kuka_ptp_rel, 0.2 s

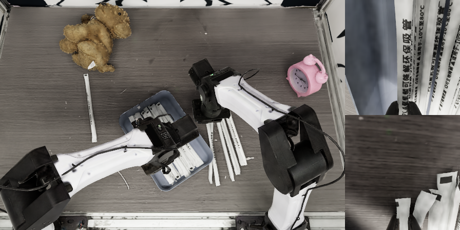R joints 27 116 78 -53 -1 21, 320 -140 13, -3 -1 -100, 10 -99 0, 8. L joints -57 112 78 -56 0 -90, 183 11 39, -3 3 -100, 54 -84 -4, 8. Camera 52 -29 843, 32 0 -95, 0 -100 0

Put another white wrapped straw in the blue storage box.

R: PTP_REL {A1 -0.62, A2 -1.22, A3 2.70, A4 -4.13, A5 0.00, A6 -0.54}
R: GRIP(5.7)
L: PTP_REL {A1 0.15, A2 0.49, A3 0.18, A4 0.29, A5 -0.01, A6 0.01}
L: GRIP(27.3)
